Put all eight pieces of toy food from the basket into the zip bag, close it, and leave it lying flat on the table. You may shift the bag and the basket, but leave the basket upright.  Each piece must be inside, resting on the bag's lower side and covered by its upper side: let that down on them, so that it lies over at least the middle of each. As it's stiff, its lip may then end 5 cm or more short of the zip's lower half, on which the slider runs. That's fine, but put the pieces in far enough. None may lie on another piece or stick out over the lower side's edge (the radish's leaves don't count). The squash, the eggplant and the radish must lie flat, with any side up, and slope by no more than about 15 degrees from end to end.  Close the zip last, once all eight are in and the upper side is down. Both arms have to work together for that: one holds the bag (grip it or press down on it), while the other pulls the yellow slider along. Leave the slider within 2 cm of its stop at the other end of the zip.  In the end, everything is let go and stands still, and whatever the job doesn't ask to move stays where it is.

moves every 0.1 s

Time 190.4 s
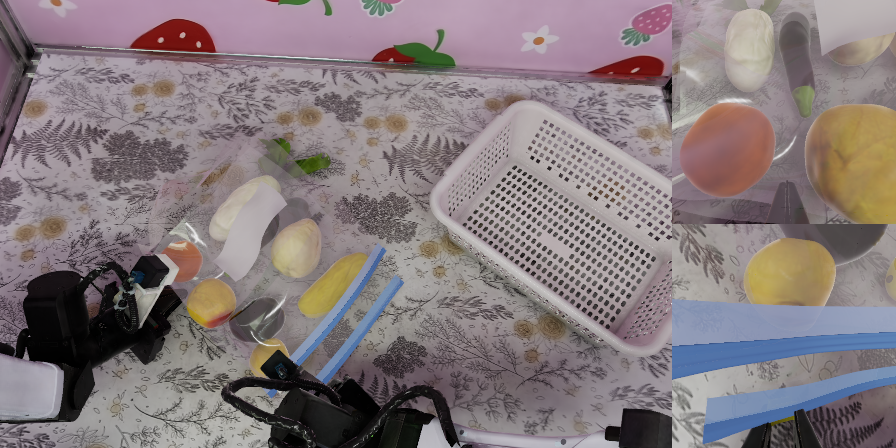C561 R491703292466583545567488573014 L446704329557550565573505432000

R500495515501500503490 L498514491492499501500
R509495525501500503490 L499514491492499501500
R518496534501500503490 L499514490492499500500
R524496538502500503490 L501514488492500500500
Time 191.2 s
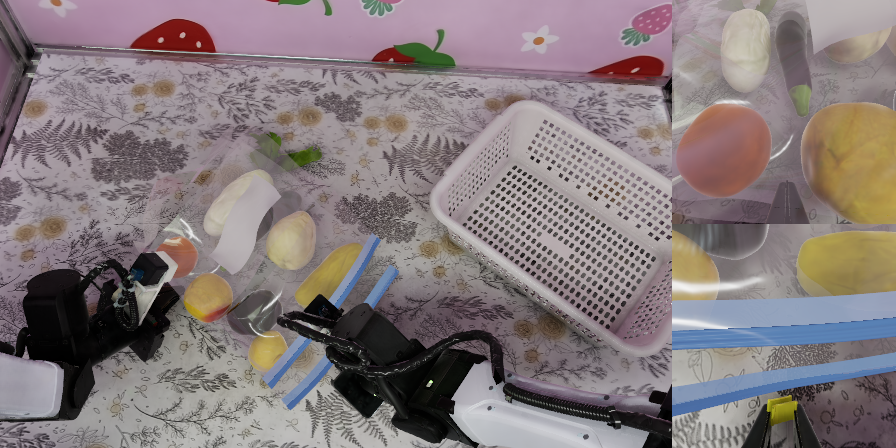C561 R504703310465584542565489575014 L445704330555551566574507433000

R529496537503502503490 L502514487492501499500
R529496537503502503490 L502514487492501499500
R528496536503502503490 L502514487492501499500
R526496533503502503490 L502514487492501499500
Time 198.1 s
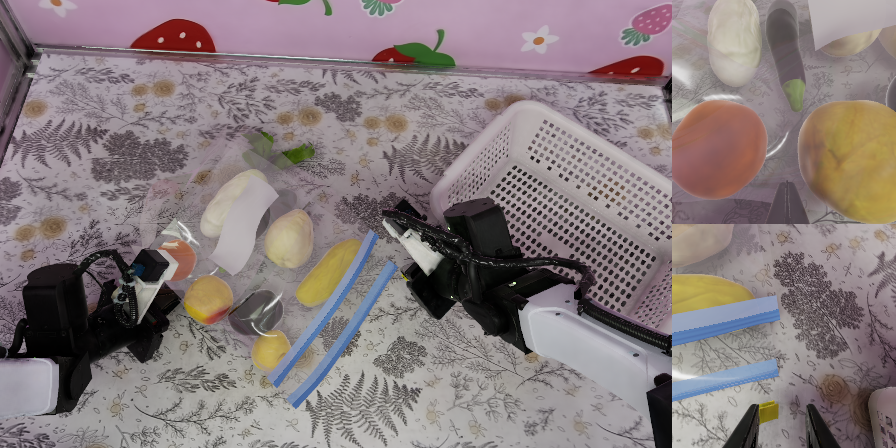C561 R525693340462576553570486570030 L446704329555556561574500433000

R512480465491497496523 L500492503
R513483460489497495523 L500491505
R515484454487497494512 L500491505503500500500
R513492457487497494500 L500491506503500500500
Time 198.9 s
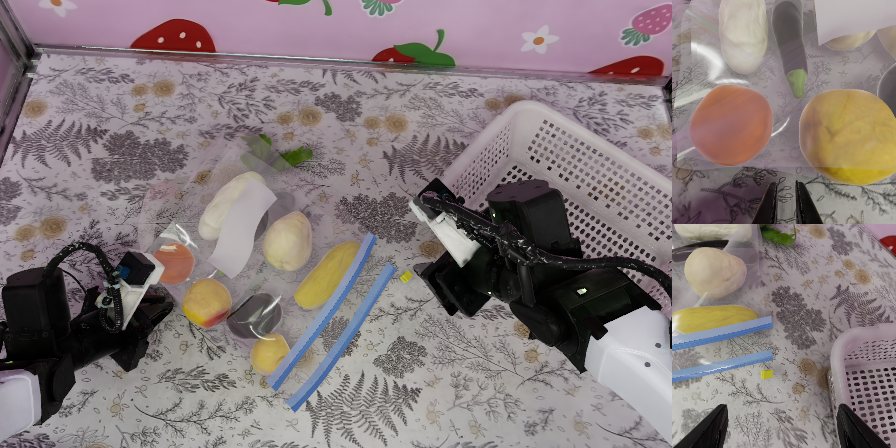C561 R529669332461573557570484569069 L441700323552561560577498436016

R508521467486497493500 L493464492507505498511
R507528469485497493500 L497465497508506498500
R505526471487497493500 L497464503510505498500
R505524473487497494500 L498462508512505498500
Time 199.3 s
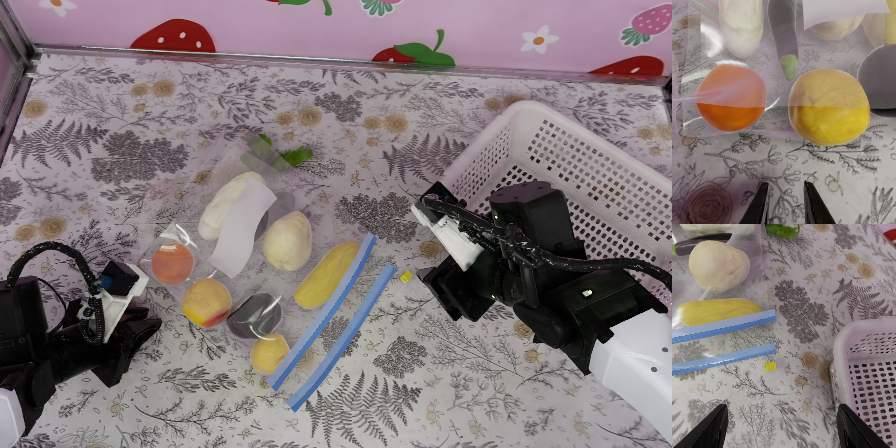C561 R530669330462575554570485570069 L438698317553564556576494436022

R505523475488497495500 L498464511513505499500
R506520479490498495500 L498465513514505499508
R504516483492498496500 L498464514514504499508
R502511488495498498500 L497463515515504499505
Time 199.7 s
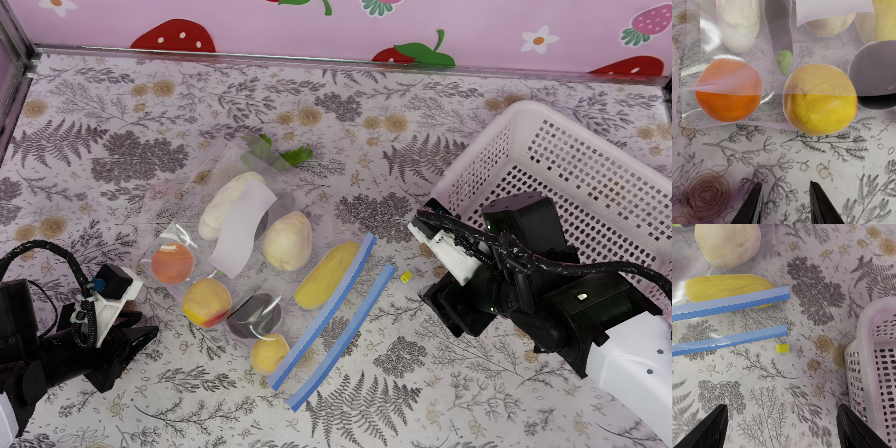C561 R531674325464581547568488572069 L438696315553565554576492435029

R501505493 L497461516516504499500
R500501497 L497462517516504500500
R499498499 L498465517516504500500
R499497501 L499467518516504500500
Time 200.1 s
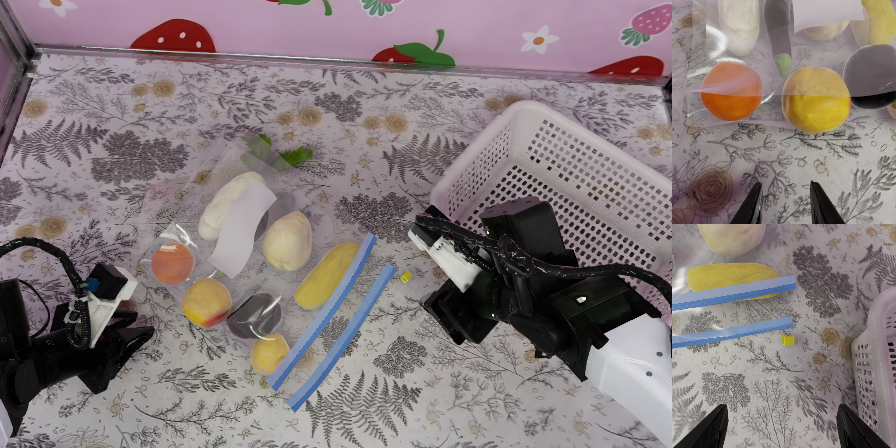C561 R531675324465582545568489573069 L437694314554565554576492435029

R499497502 L499469519516504500500
R499498502 L499469520516503500500
R500499502 L499468521517503500500
R500499502 L499471520515503500500
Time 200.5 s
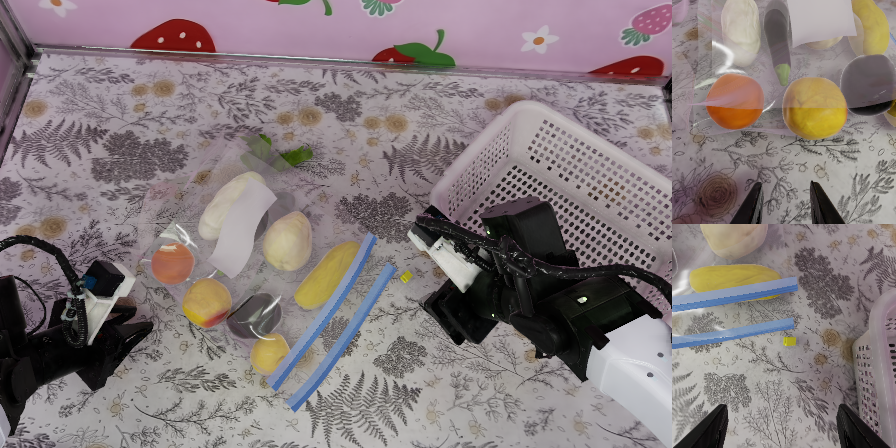C561 R531675324464582545568490573069 L437691316555562556575494434029

R500499502 L499478516512502500500
R499499502 L499487511508501500500
R499499502 L499494506505500501500
R499499502 L499498503
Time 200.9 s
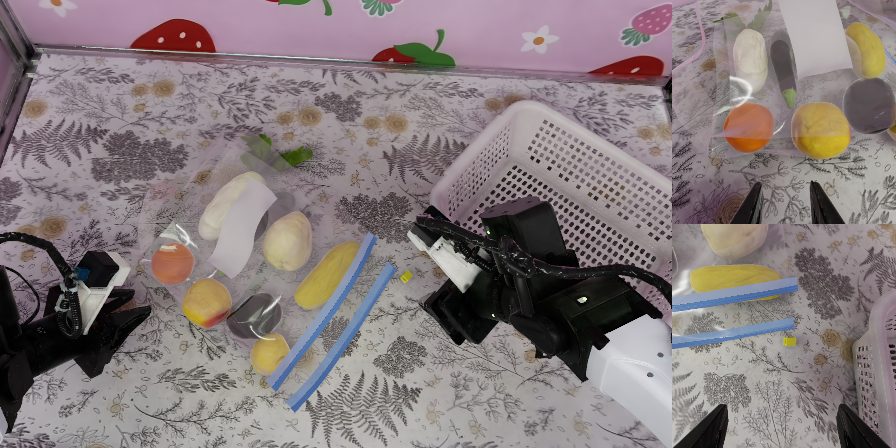C561 R531675324464581545567489573069 L437686319556556561573500432029

L499500501
hold
L499503499
L500503499
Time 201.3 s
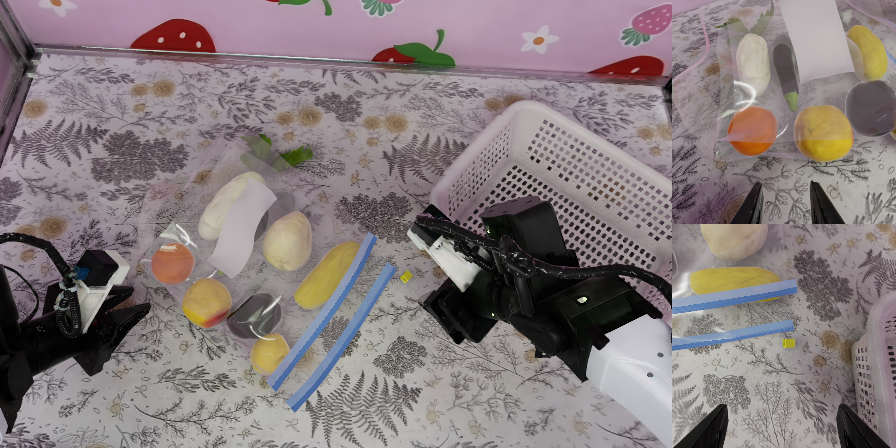C561 R531675324464581546567489573069 L437686320556556561573501432029

L500503499
L500503499
L499503499
L499503499
L500503499
L500503499
L499503499
L499503499
L500502499
L500502499
L500502499
L500502499
L501502499
hold
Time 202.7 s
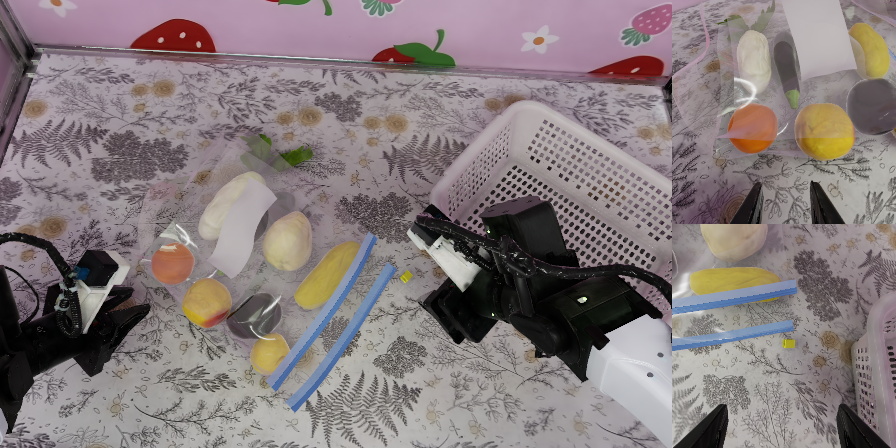C561 R531675324464581546567489573069 L437686320556556561574501433029

hold
hold
hold
hold
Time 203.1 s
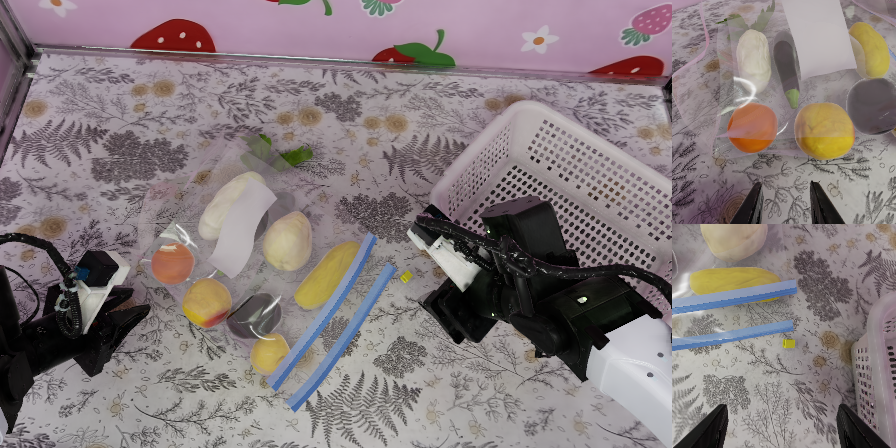C561 R531675324464581546567489573069 L437686320556556561574501433029

done
